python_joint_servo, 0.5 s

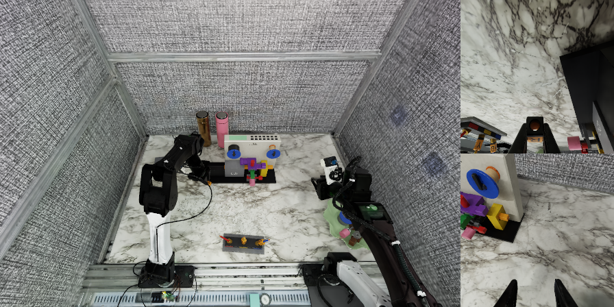R joints -1 49 43 -30 -13 -9, 291 -277 216, 79 20 -57, 24 -97 0, 36. L joints -11 122 101 -74 19 -78, 370 174 82, -15 -30 -94, 92 -39 -3, 15. Camera -118 64 887, 63 0 -78, -1 -100 -1
right.servo_j([-0.025, 0.856, 0.751, -0.529, -0.225, -0.158])
right.gripper.move(0.036)
left.servo_j([-0.197, 2.136, 1.760, -1.294, 0.340, -1.364])
left.gripper.move(0.015)

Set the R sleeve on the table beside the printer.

left.servo_j([-0.175, 2.140, 1.549, -1.100, 0.328, -1.209])
left.gripper.move(0.000)
